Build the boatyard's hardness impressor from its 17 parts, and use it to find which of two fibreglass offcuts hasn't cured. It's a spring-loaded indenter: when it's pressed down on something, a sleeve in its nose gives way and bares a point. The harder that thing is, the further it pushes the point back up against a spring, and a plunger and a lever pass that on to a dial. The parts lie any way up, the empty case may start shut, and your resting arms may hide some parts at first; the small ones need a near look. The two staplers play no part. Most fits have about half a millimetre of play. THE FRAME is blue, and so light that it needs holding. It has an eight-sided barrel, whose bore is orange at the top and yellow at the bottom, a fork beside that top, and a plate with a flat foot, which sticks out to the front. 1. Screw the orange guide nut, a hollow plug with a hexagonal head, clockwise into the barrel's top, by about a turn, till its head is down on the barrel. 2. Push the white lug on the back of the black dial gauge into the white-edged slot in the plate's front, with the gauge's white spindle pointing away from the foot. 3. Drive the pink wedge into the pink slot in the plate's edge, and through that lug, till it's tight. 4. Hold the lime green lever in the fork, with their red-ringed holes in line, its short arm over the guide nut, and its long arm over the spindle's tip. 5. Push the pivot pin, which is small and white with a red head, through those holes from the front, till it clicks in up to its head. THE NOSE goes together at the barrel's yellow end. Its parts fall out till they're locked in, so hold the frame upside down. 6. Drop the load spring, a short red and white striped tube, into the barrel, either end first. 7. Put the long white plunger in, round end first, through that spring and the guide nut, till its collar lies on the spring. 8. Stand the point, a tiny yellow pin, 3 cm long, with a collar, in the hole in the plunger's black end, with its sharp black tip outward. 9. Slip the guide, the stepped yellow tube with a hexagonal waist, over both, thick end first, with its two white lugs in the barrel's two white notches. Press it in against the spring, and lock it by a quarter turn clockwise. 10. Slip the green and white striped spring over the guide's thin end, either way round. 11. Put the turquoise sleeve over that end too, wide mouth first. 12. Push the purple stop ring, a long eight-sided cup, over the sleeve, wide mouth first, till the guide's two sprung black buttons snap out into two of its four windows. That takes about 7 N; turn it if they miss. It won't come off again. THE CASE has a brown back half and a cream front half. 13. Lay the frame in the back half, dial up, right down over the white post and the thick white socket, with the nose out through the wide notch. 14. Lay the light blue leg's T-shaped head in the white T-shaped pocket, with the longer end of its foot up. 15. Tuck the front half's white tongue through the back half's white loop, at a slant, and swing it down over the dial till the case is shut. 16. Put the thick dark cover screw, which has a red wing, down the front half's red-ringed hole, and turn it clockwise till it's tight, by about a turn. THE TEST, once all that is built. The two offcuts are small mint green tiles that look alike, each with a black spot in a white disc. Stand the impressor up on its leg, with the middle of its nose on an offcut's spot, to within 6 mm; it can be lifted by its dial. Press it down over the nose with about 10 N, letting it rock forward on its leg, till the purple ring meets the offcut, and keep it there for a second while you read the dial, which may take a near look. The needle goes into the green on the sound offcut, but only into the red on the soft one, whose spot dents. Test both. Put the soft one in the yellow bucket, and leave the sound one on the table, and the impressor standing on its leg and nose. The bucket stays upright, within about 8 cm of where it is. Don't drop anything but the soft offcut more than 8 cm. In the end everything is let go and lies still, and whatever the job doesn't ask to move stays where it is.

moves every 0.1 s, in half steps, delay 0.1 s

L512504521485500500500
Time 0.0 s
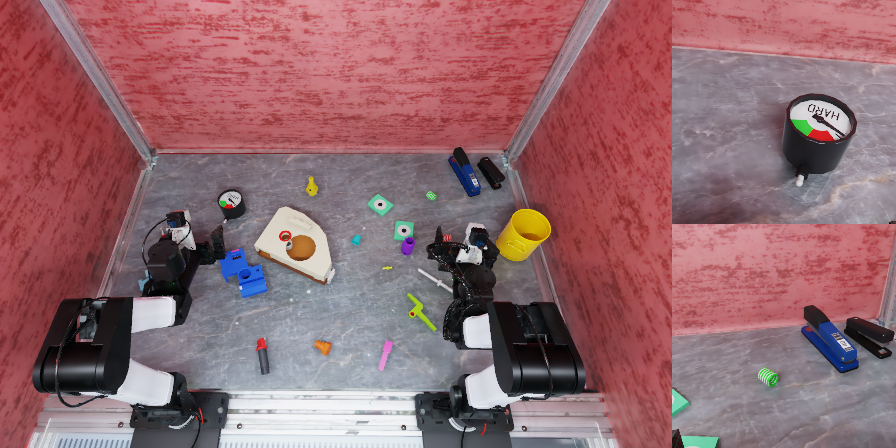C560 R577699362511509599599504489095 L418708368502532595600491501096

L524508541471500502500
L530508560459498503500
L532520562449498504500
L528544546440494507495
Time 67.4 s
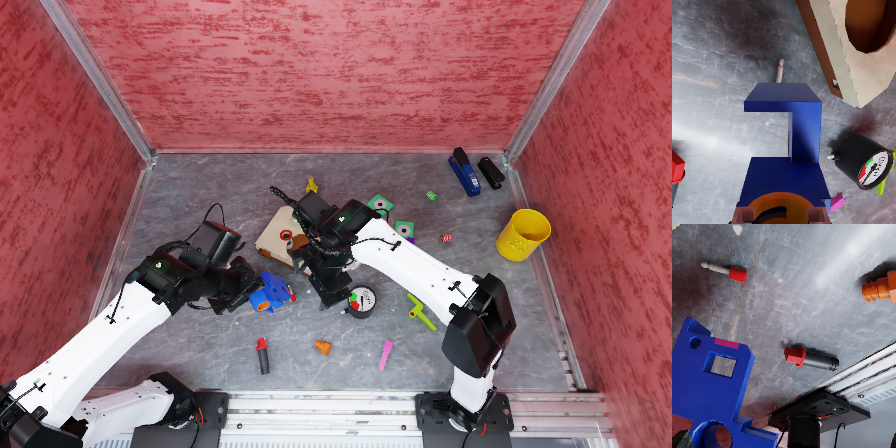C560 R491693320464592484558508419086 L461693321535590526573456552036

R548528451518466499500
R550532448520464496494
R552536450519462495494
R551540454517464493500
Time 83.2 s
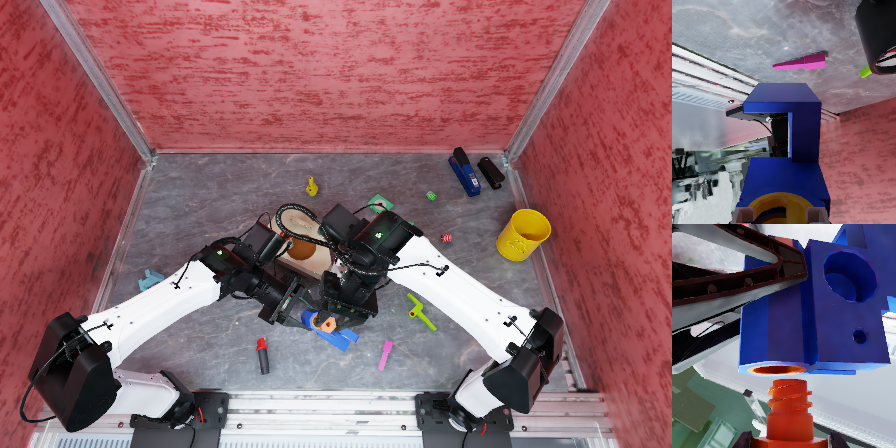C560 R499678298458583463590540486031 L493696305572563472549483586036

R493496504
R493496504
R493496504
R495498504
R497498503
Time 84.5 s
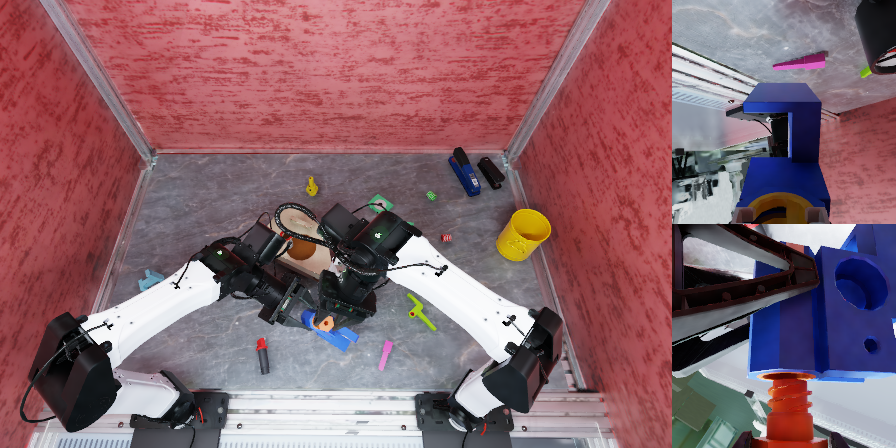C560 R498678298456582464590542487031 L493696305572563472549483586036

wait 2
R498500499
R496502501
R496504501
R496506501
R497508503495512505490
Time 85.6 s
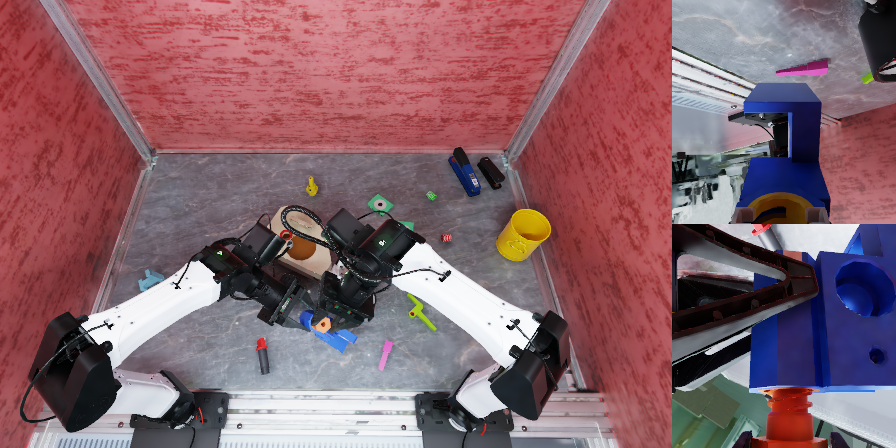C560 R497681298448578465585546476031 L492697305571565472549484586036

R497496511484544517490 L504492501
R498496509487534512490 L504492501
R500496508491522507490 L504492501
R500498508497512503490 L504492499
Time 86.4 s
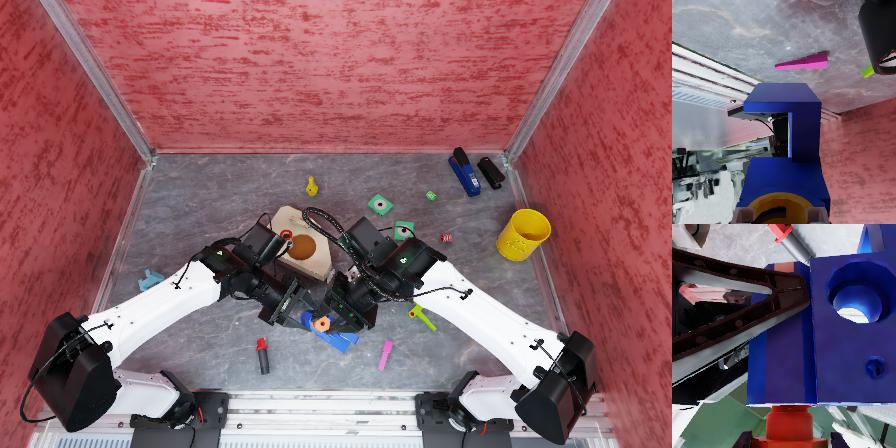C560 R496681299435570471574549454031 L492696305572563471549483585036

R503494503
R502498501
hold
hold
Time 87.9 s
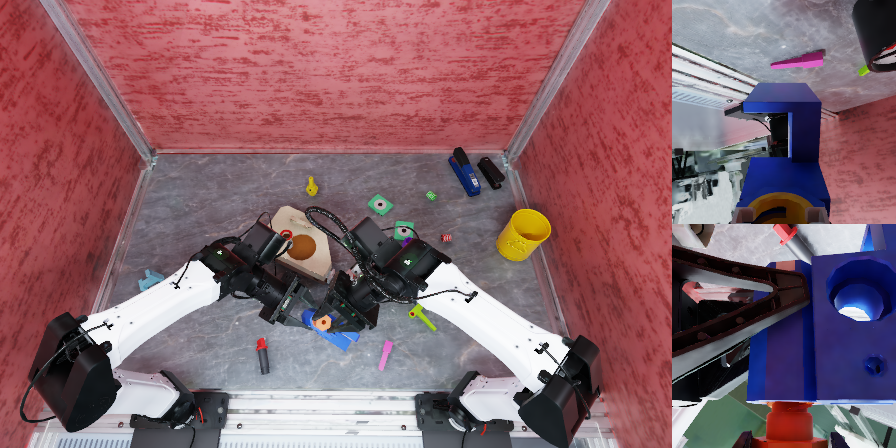C560 R497680299434570472573551454031 L493695306572563472549482586036

R497508503494496502490
R497506503494496502490
R497508503
R497506503
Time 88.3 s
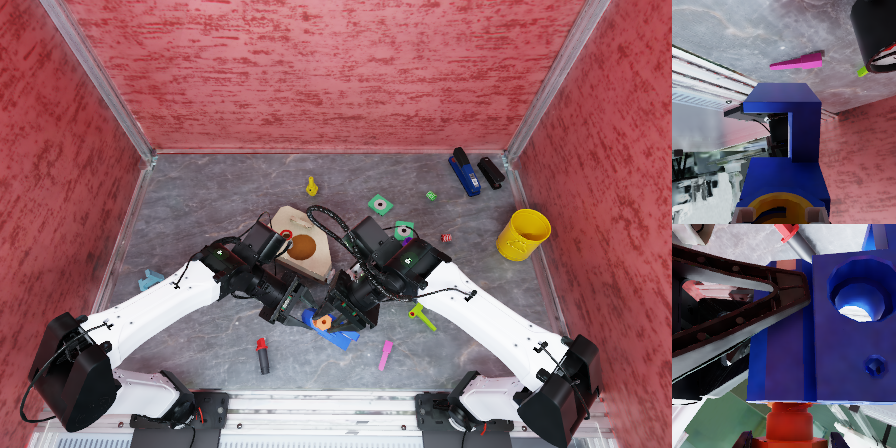C560 R497680300433568471573552454031 L493696306572563472549482586036

R496506501
R496506501
hold
hold
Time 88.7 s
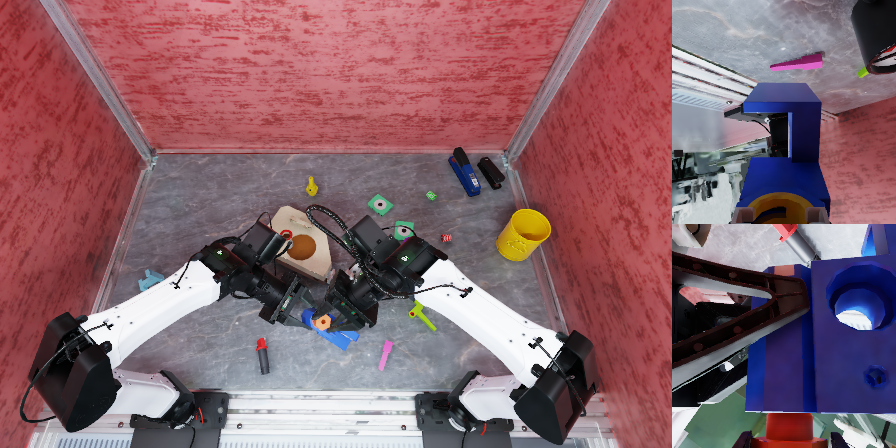C560 R497681300433568469573551454031 L493696306572563472549482586036

hold
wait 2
R500498500500500500514
R500498500500500500514
R500498500500500500512
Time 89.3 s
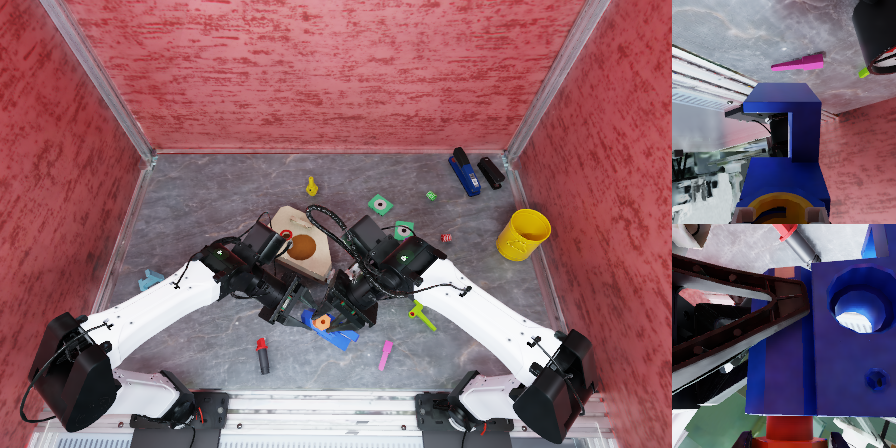C560 R496681300433568469573551454037 L493696306572563472549483586036

hold
hold
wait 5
R509490502 L478506519500498500490
R516482506 L455514538500494500490
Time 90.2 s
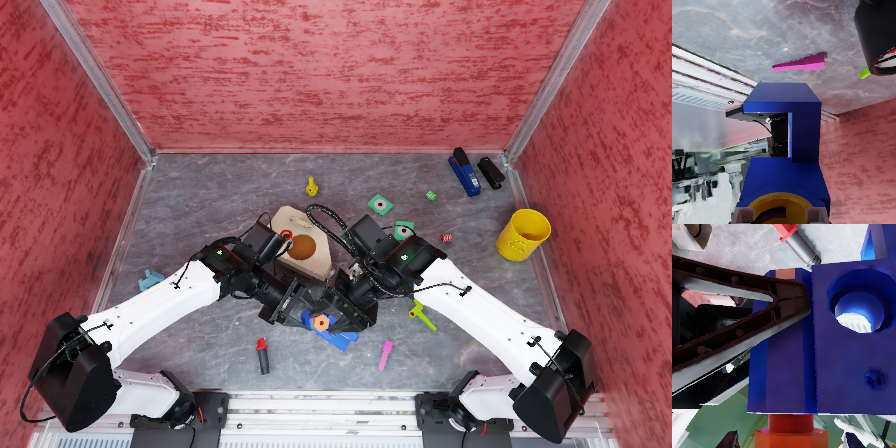C560 R497681300433568469573551454044 L492696305572563472549483586036

R521478509 L442518552500492500490
R531470508502498499500 L443514564501486502490
R539464505504494499500 L457502566499484502490
R543460504504490499500 L465490568500482500490
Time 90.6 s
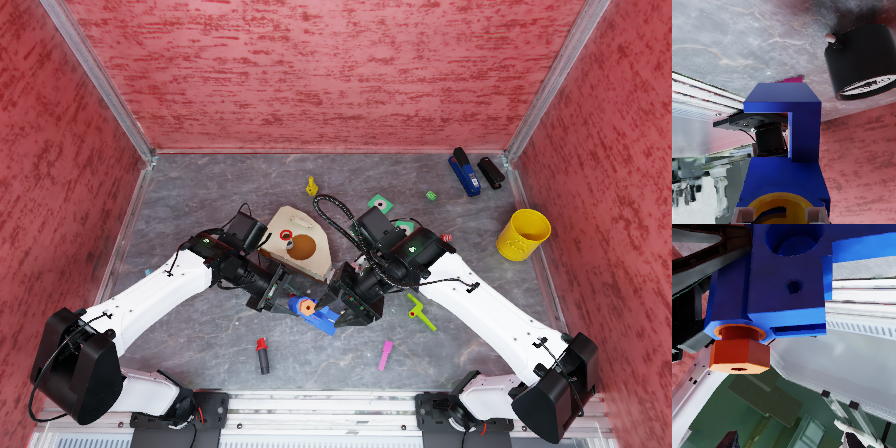C560 R500677303433569471573552455044 L484697315574564478542482589036

R530474496510482499500 L465484573500478500490
R518492482514476498500 L458488570498476501490
R508506477516474499500 L459490566494476502490
R506508484512480499500 L471496544494484502490
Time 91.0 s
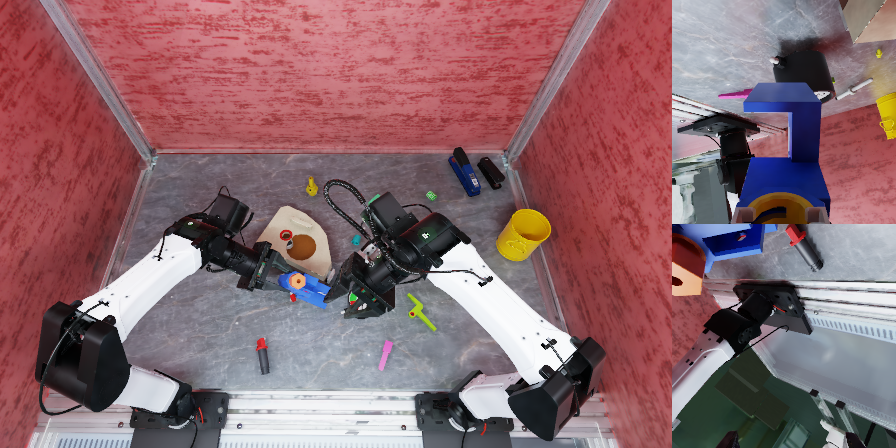C560 R504672304434570472575555463044 L478694327577563489530480593036

R503504489516480499500 L493506504494490502490
R502502491521478500500 L507514473492492500490
R500502492523478500500 L510518462494490500490
R500504494518480499500 L510514464496492501490
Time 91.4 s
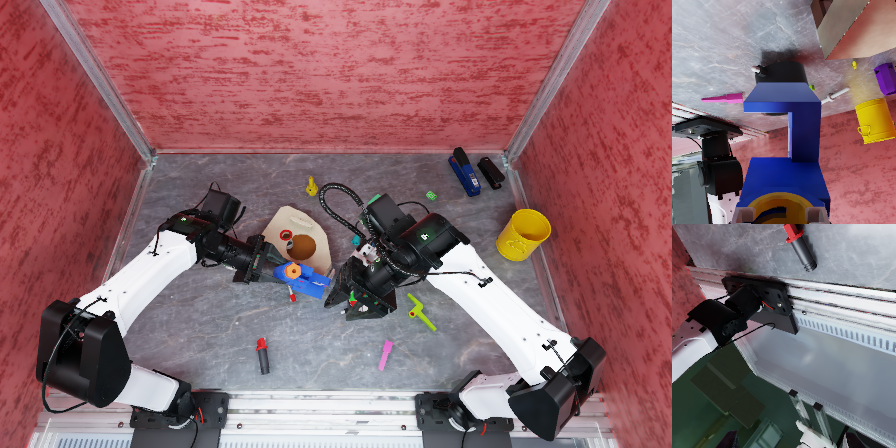C560 R504672303437572471577558476044 L477695329577563493524481595036

R502504493525476499500 L506506484498492501490
R502504493531470499500 L501504502501492502490
R502504491535464500500 L497508505499494504490
R502502493539460499500 L494510502499496504490
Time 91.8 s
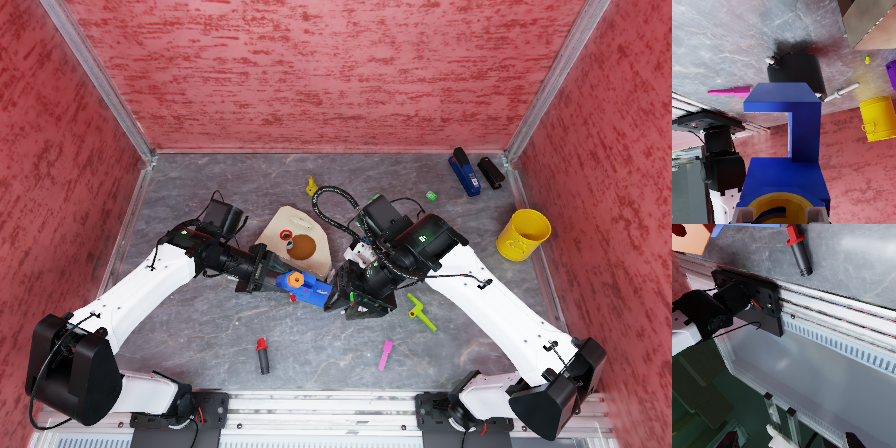C560 R504672302440575473579561492044 L478694325578562493522482596036

R502502493539460499500 L494510500499496504490
R503504495539458499500 L494510500
R505504495539458497500 L494510500
R505504495539458497500 L496508499
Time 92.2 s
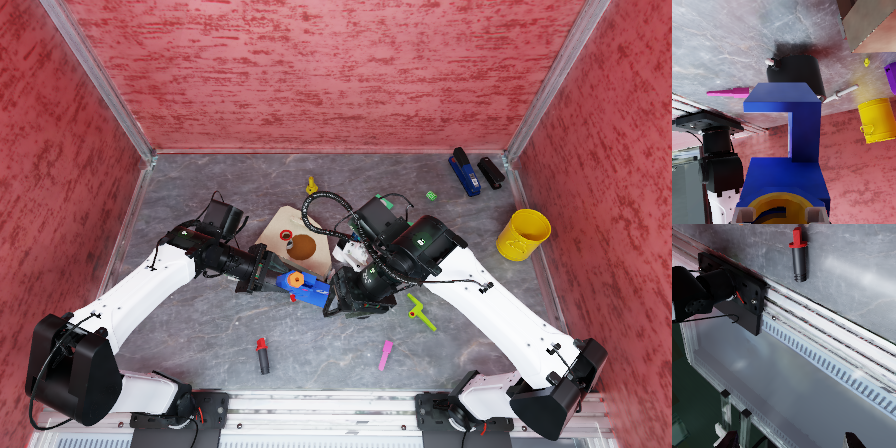C560 R504671301444579476577560519044 L478695325578562493522483596036

R503504495539456497500 L498504501
R503504495539456497500
R503504497539456497500
R503504497539456497500
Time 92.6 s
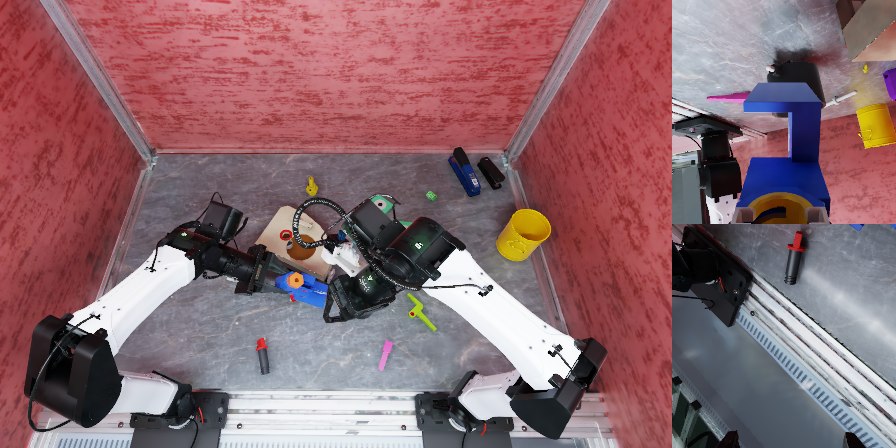C560 R504670300449584480570554546044 L478696325577564494521483596036

R505506496537456498500
R503506495537456498500
R503504495537454498500
R503502495537454498500
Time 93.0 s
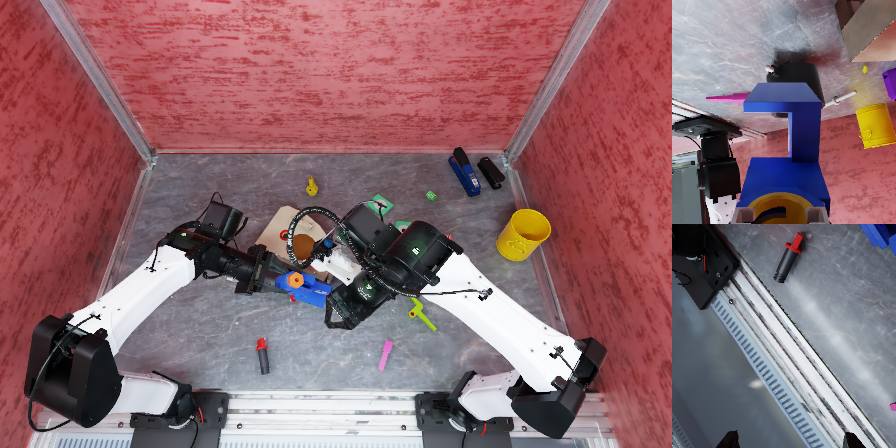C560 R504671299453587485558544569044 L478696325577564495521483596036

R503500495539454497500
R503500495539456497500
R503500495537454498500
R504496499537456500500
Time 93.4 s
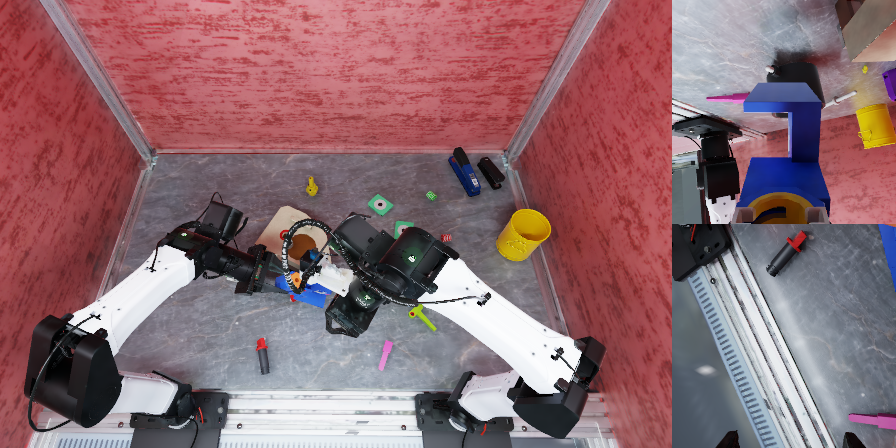C560 R503671298457590489541530586044 L478696325577564495521483596036

R504494499527468501500
R504494499519480501500
R504492499511490503500
R502490499507494502500
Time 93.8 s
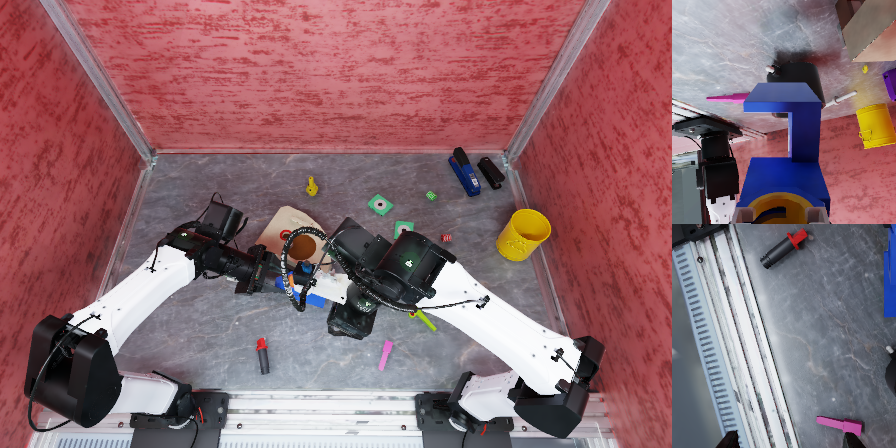C560 R504672298460591493528519594044 L478696325577564495521483596036

R501490498505496503500
R501490498505498503500
R503494495
R503496495
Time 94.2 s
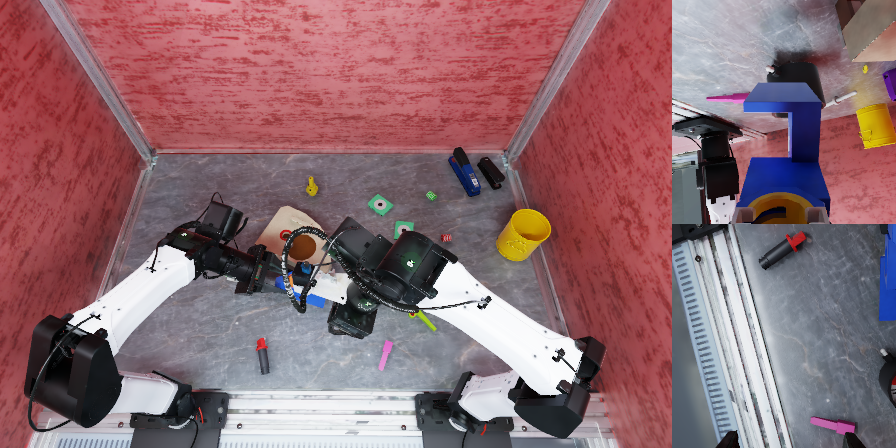C560 R504671298460591494526517595044 L478696325577564495521483596036

R501498498
hold
hold
R500504500
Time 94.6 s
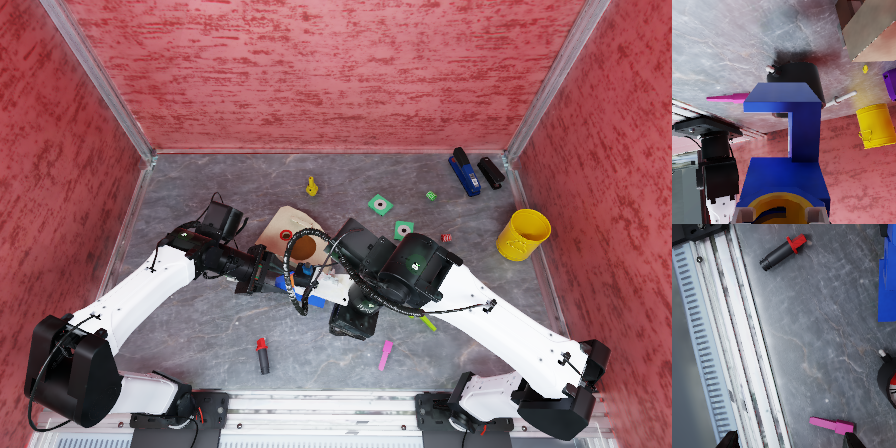C560 R504670298459591495525516595044 L478696325577564495521483596036

R500504500
R500504500
R500504500
R500504500
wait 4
R498500501510488499500
R498498499518474499500
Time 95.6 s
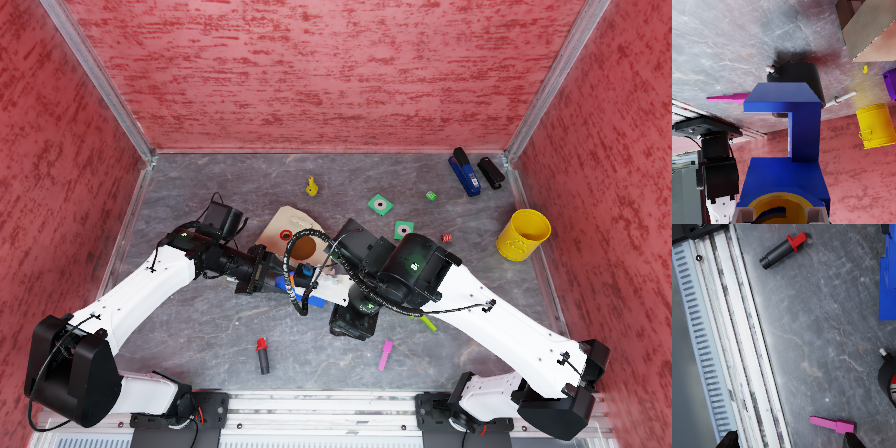C560 R504671298459591495525516596044 L478696325577564495521483596036

R499498496527464499505
R499496498532458497505
R502494499534454496500
R502492501536454496500
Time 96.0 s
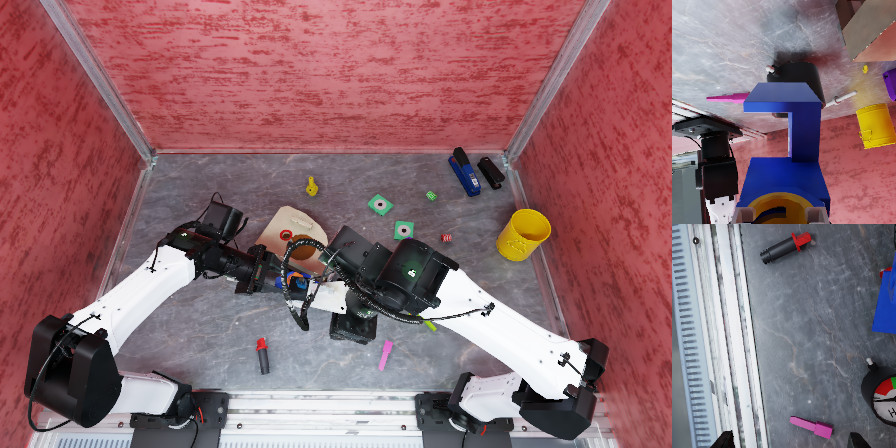C560 R503671297461592499509506599048 L478696325577564495521483596036

R503488503536452496500
R503486503536452496500
R501484504536452496500
R501480504537452498500
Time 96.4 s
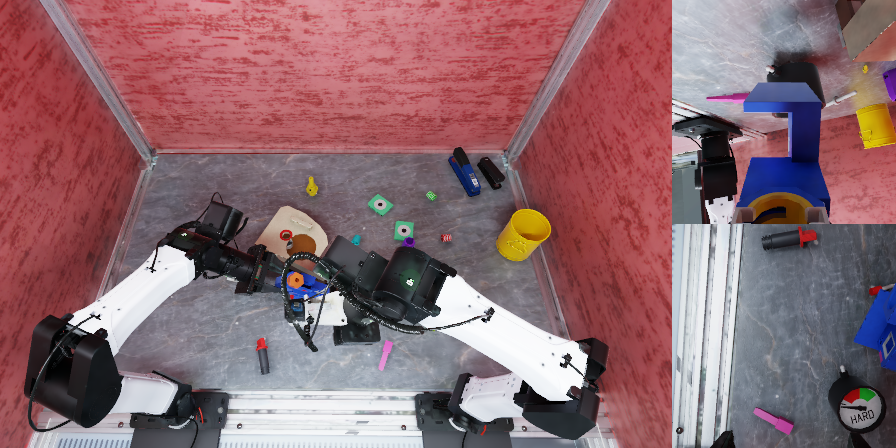C560 R504671296464593504486491599048 L478696325577564495521483596036

R501478502539452497500
R501476504539452497500
R499478504538452495500
R500480506536454496500
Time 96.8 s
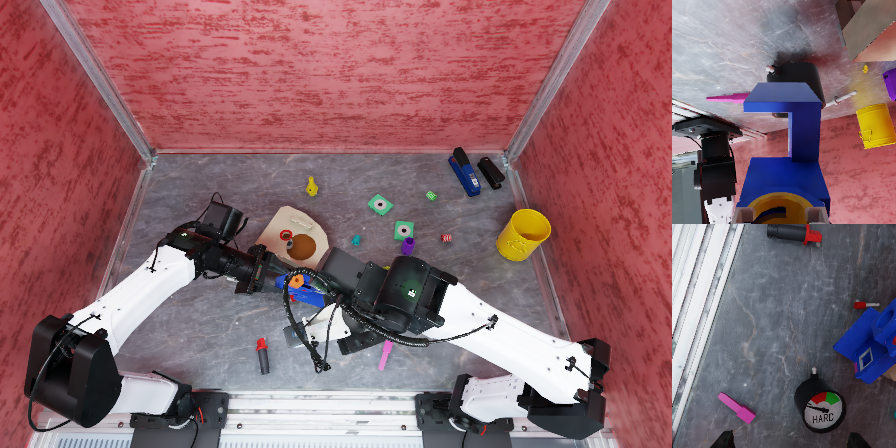C560 R504670295466593511463476590048 L478696325577564495521483596036

R499482504536454494500
R499482504536454496500
R499484502538454493500
R501486504537454491500
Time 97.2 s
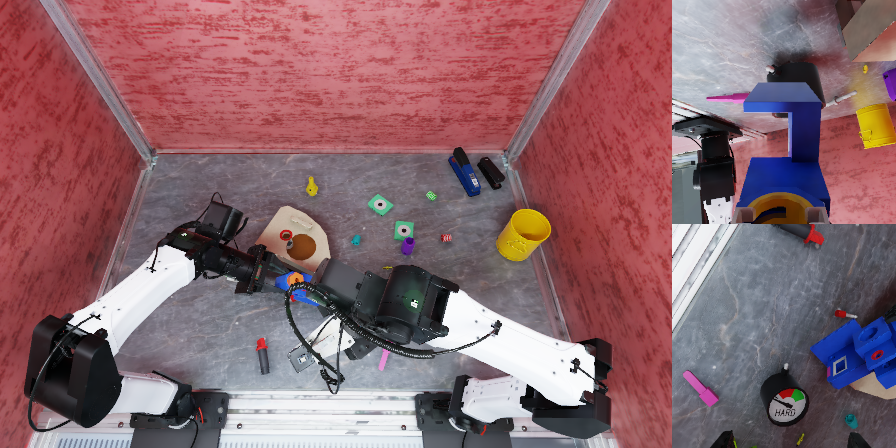C560 R503669295466592518444465575048 L478696325577564495521483596036

R501492504537454490500
R504494505536454488500
R503494503535454486500
R501492504535454486500
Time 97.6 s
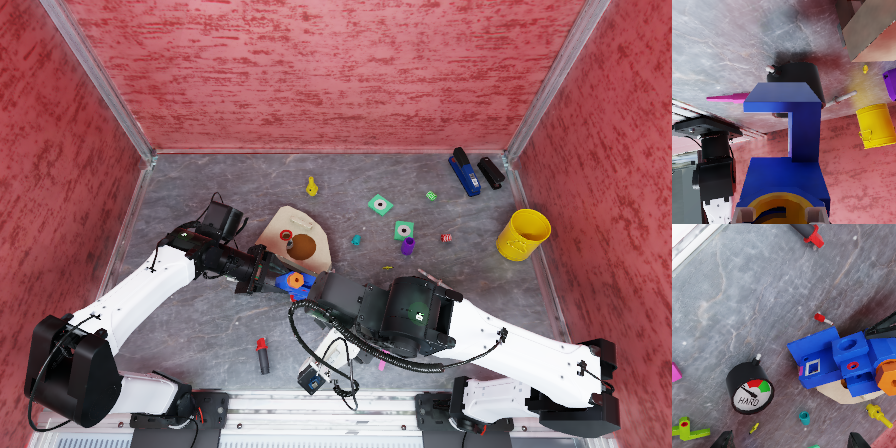C560 R503668294465590524427457553048 L478696325577564495521483596036

R501492504535454486500
R503492503535456486500
R503490503537456485500
R503488503537456485500
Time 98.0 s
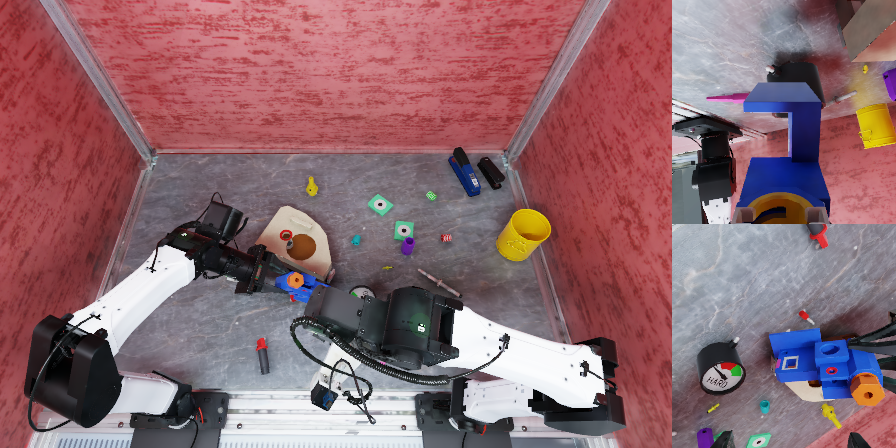C560 R503668293464588530415456528048 L478696325577564495521483596036

R501498510530466487500
R498504515523476491500
R497510518517484493500
R494510516513488496500
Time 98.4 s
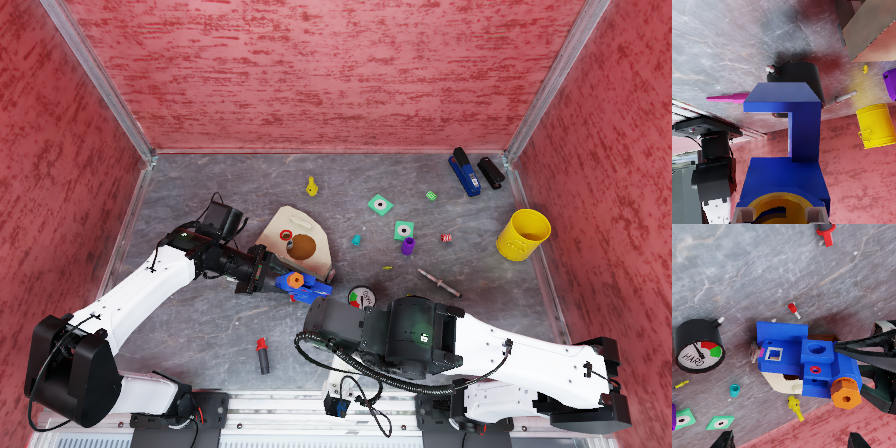C560 R503668293464586535409458508048 L478696325577564495521483596036

R494508516512490497500
R494508516512492497500
R496502514510494497500
R499500511508496498500
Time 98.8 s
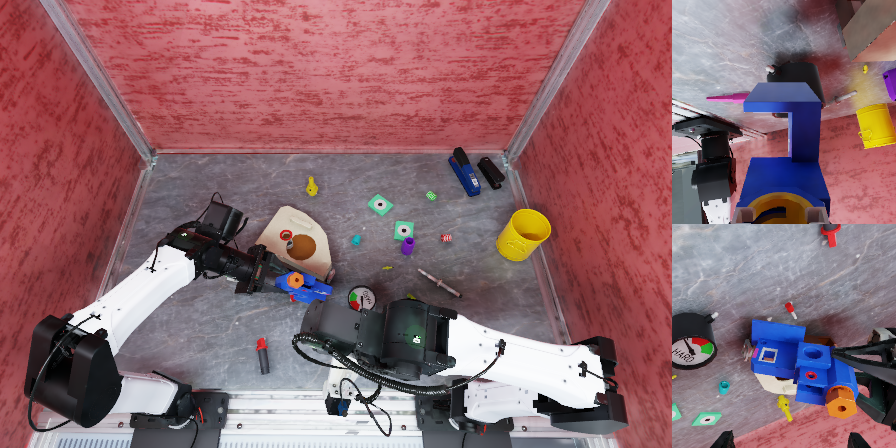C560 R502670294463586537408460502048 L478696325577564495521483596036

R501498510
R502498508
R504498507
R504498507
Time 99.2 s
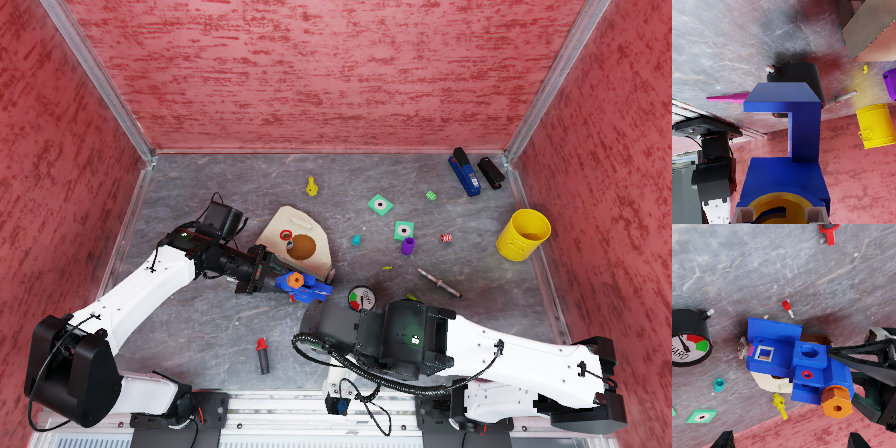C560 R501670294463585537408460500048 L478696325577564495521483596036

R504498505
R504500505
R503500503
hold
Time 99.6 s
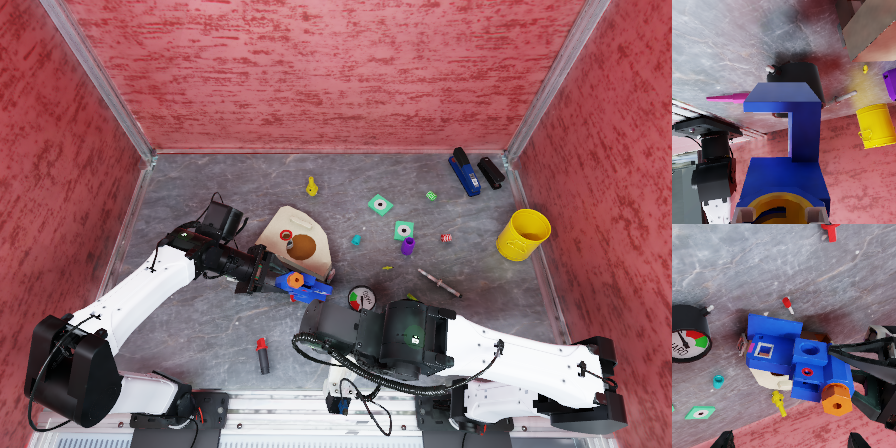C560 R501670295463585538408461499048 L478696325577564494521483596036

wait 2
R495498510493510506500 L478484517500490500490
R489496520486518510500 L457470533500482500490
R485496521484520511500 L455466538502480499490
R476494519482522516500 L443464548502476499490
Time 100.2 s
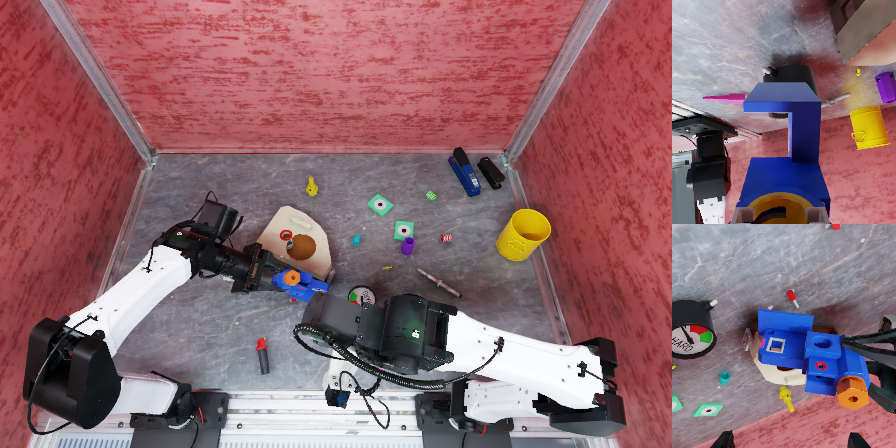C560 R502670298465585540409460505048 L475695327577564498516484597036

R468492520478524519500 L440466551502474499490
R469494515480520516500 L446474543502478499490
R466492518478522519500 L444476543502476499490
R466492518477524521500 L440478546502474499490
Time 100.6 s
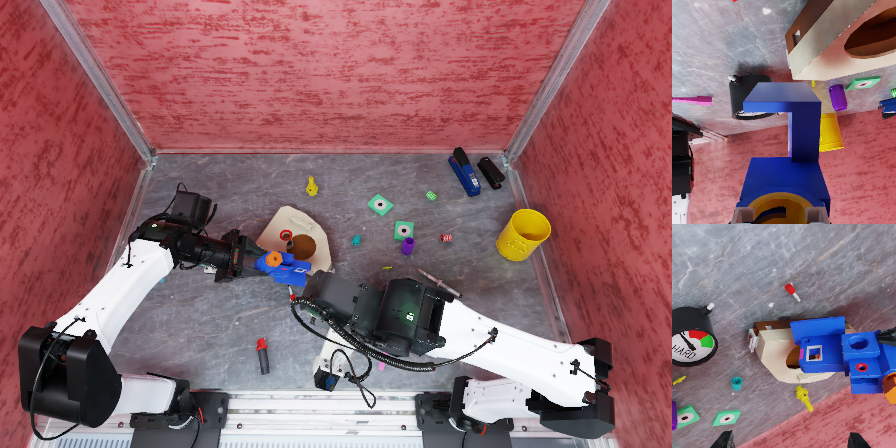C560 R501670302465586538412456519048 L465691334577563509502484599036

R468492518478520519500 L446478543502478499490
R464490521477524521500 L465478531504486501490
R463490523476526524500 L488484516502494501490
R461490530472532527500 L496490509
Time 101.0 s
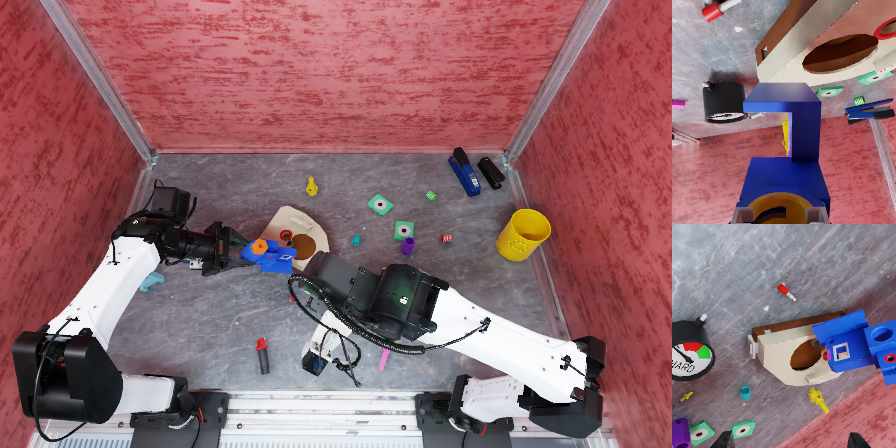C560 R499669307463586535419452533048 L458689339576563517492483598036

R459490532470534527500 L496492507
R457488533470534527500 L496492509
R457488531472532527500 L495492510
R462490519477522523500 L496492509
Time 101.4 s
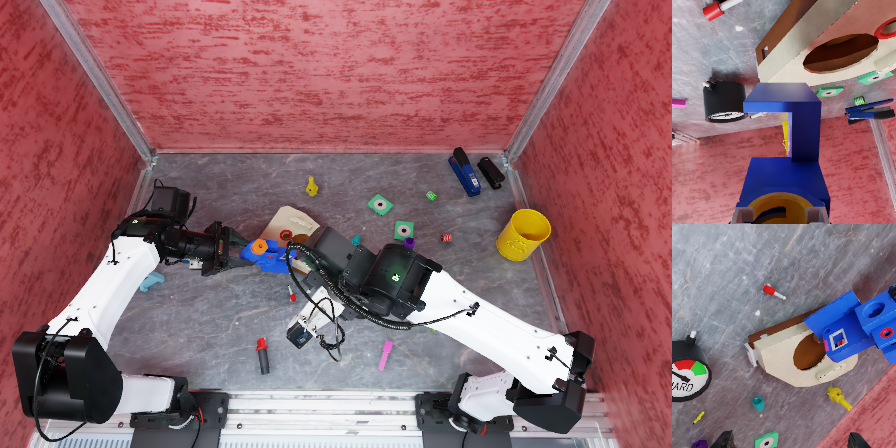C560 R496668313461586532432449552048 L458689339575563517492483598036

R464498512482514518500 L498496507
R465504508485508515500 L497502503
R465508508489508513500 L496506501
R465508510491506511500 L496506501
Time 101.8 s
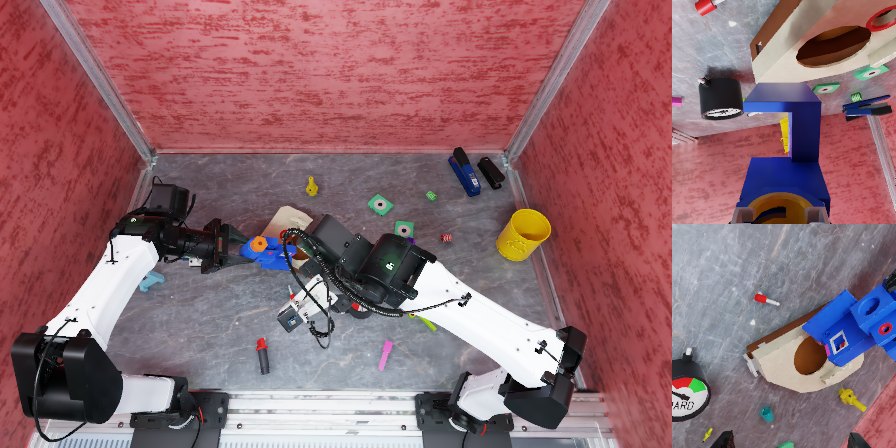C560 R494669316458586530439449561048 L458688340576563518492482598036

R467510509491506511500 L497504503
R470518511490506509500 L499504502
R470520511490506509500 L499504502
R474518505491504507500 L499504502
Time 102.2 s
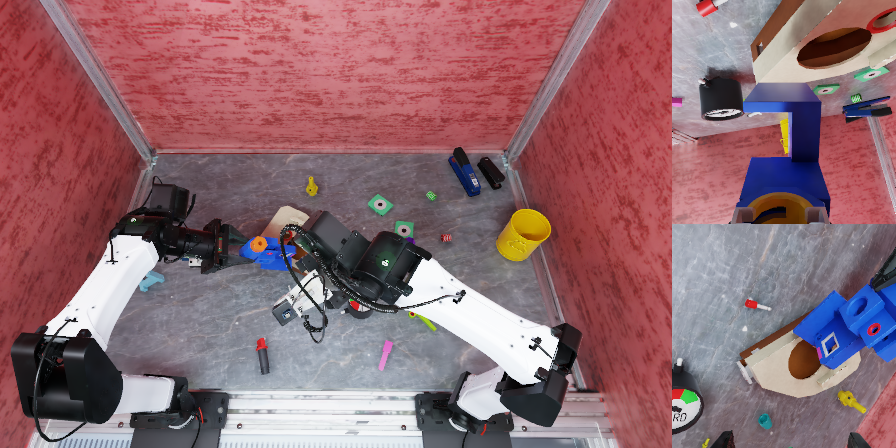C560 R492669318456584531443448563048 L458688340575563518491483598036

R478516502491502505500 L499504502
R479512500493500504500
R481512499493500504500
R483510499493500504500
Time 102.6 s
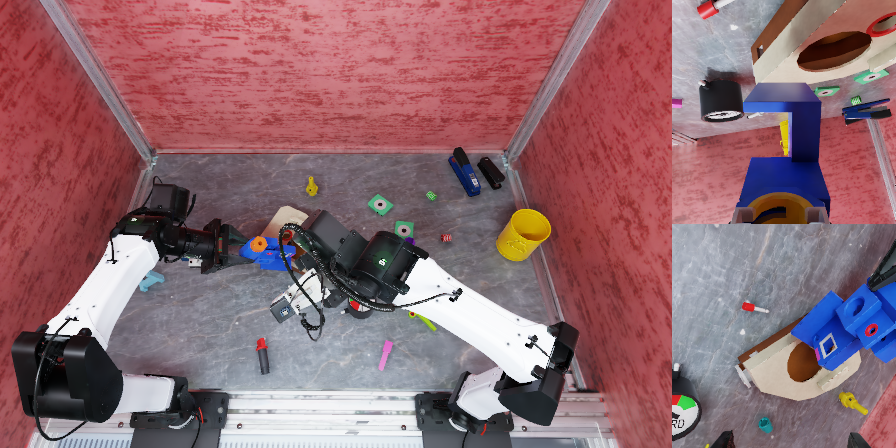C560 R491670318456584531445447564048 L458688340575564518491483598036

R483512499492500502500
R487512498492500502500
R491506498
R496498499
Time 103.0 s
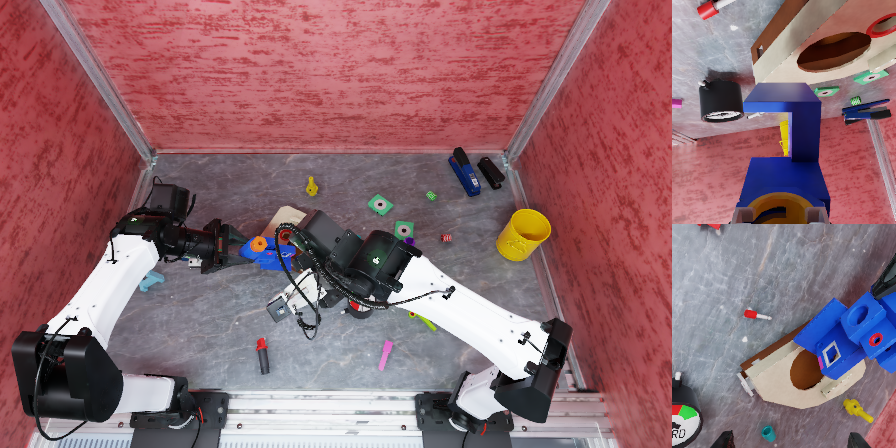C560 R489671318455585528445449566048 L458688340575564518491483598036

hold
hold
hold
R481486520502490499500 L479500506500492500490
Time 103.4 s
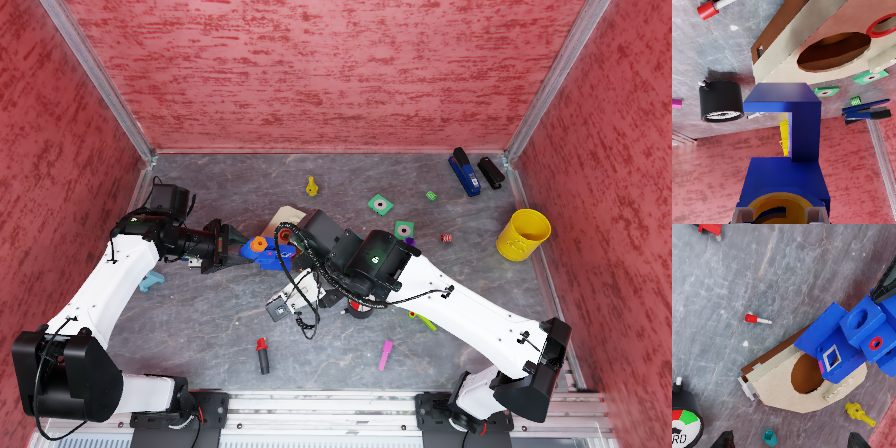C560 R489671318454585527445449567048 L458688340575564518491483598036

R462474540501480498500 L456500515500484500490
R450466552501474498500 L443500520500480500490
R450466550501468496500 L433500521502476499490
R460470536498464494500 L433500519502476499490
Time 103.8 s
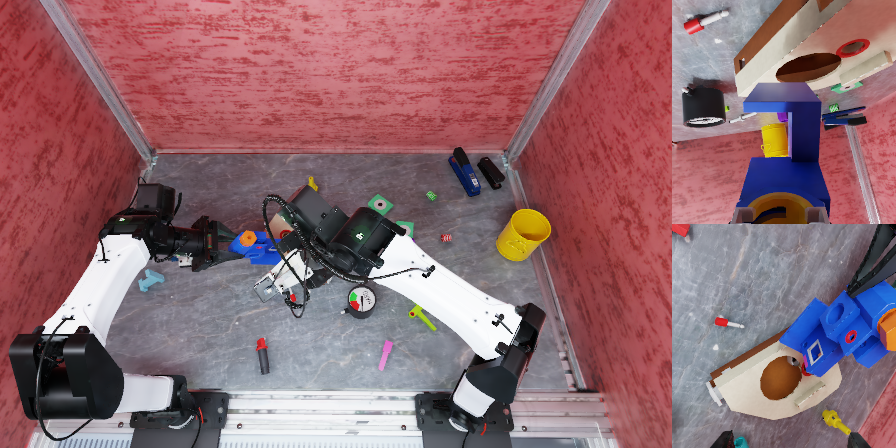C560 R481667327452584526443447563048 L450688343573564525481483597036

R473478520498468494500 L446500513502480499490
R486490508498474492500 L455500509500484500490
R493498498495476491500 L462500507500486500490
R494498500498480492500 L462500507500486500490
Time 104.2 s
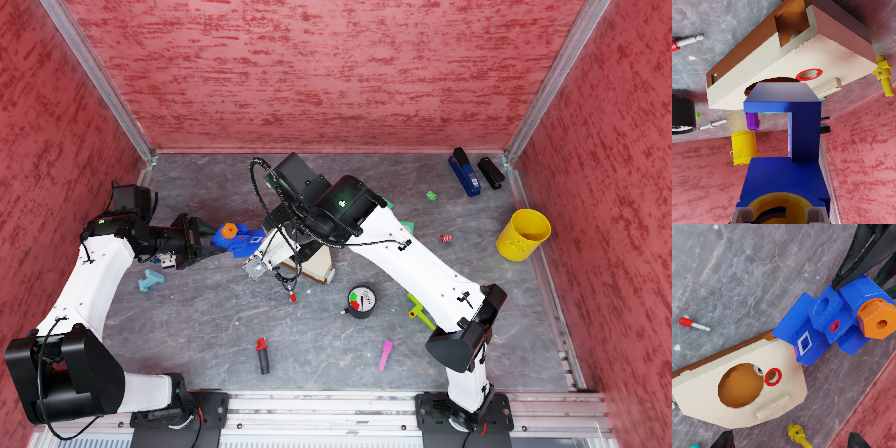C560 R475662333448583521436446555048 L440688347569564534469483594036

R496502501498484492500 L467500507500488500490
R502506499496486493500 L474500505500492500490
R503506495496488493500 L486500502
R501510496496490493500 L494500502
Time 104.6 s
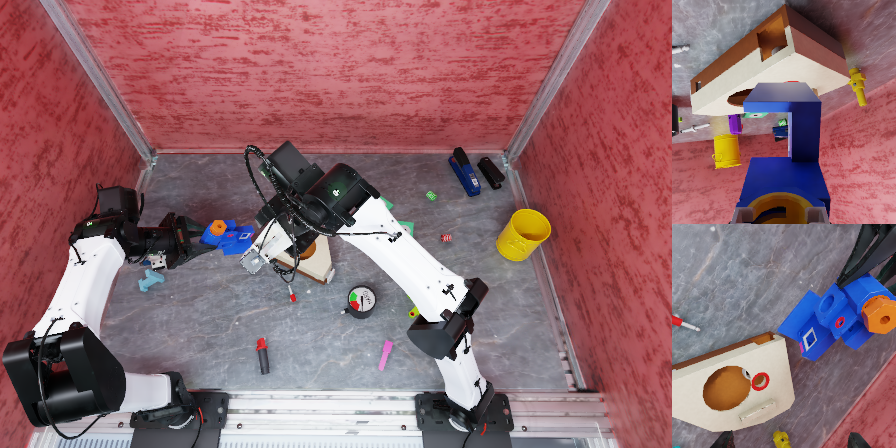C560 R472661336447583518433446551048 L435688348566564539463483591036

R499514496496490493500
R496516499496490495500
R496520499498490494500
R496518501498490494500
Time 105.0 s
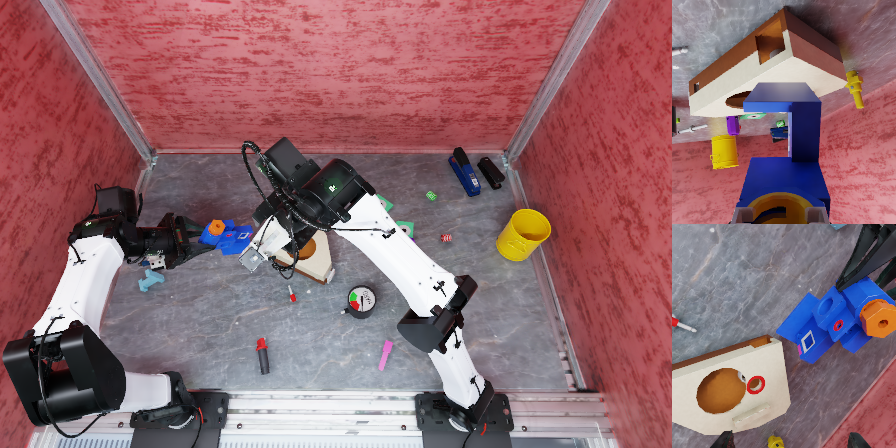C560 R471662336447583516431447549048 L434689348566564539462484591036

R498512499499492496500
R499510498499494496500
R505510495496496495500
R505510495497496497500
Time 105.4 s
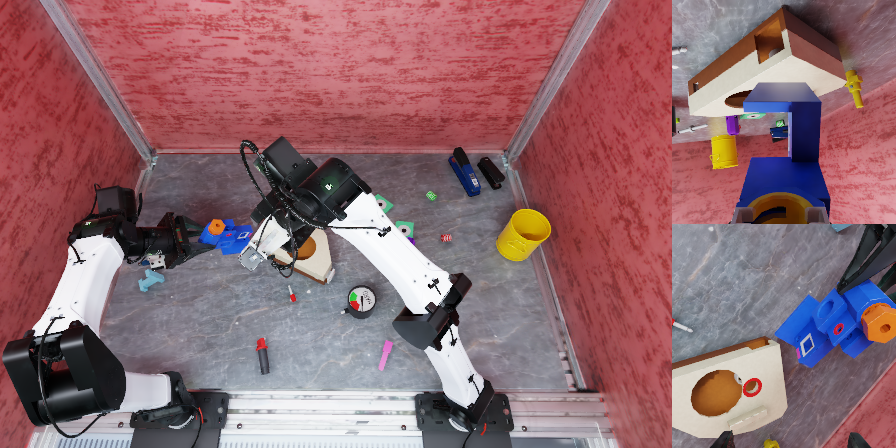C560 R470662337447583515430447547048 L434688348566564539462483591036

R505508495497496497500
R505510495498496494500
R505502495
R503502495
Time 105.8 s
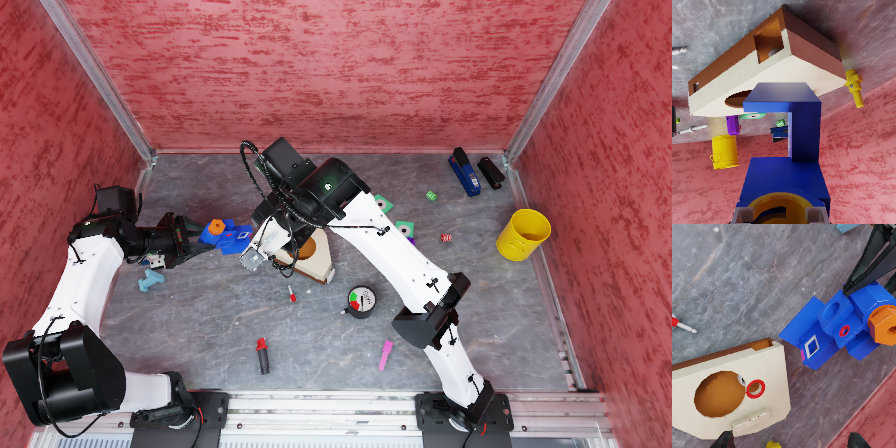C560 R470663337447584514429448547048 L434688348566564539463483591036

R501504496
R499504498
hold
hold
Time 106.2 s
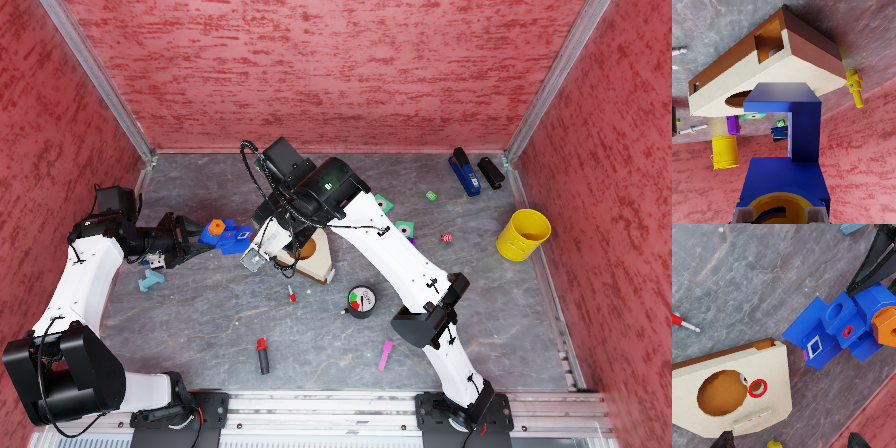C560 R471663337448585513428449546048 L434688348566564539463483591036

hold
hold
hold
hold
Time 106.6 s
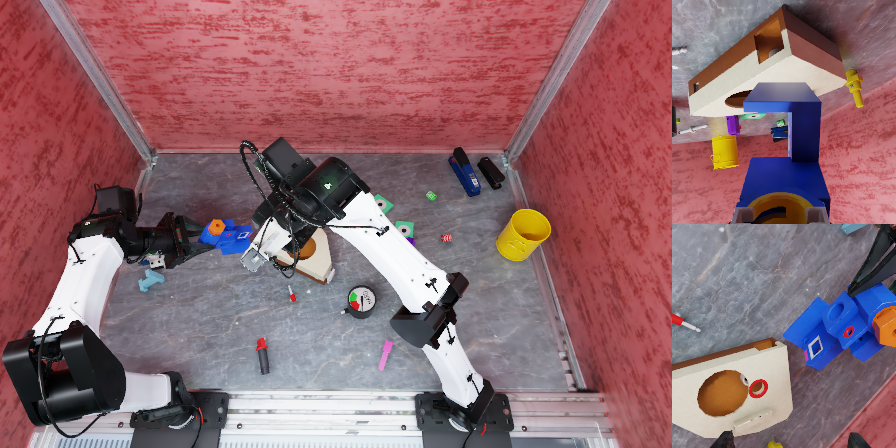C560 R471663337448585513428449546048 L434688348566564539463483591036

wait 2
R503500495 L527502484498512499490
R505500490502498499500 L553506468493524498490
R507500488501496498500 L562508462493528498490
R510482485507496502500 L572510452491534496490
